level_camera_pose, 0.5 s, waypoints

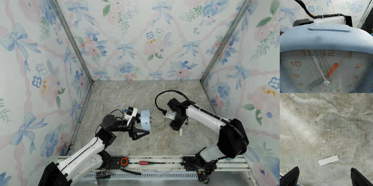R 261 788 347, 8 100 1, 60 -6 80, 75. L 33 569 248, 99 -12 -3, -7 -35 -93, 90. Camera 875, 0 77 63, 100 0 0
R565697337508600501560494580075 L508642312599488497493465407090

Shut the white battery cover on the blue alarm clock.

R573701332531595491532499595076 L508642312599488497493465407049
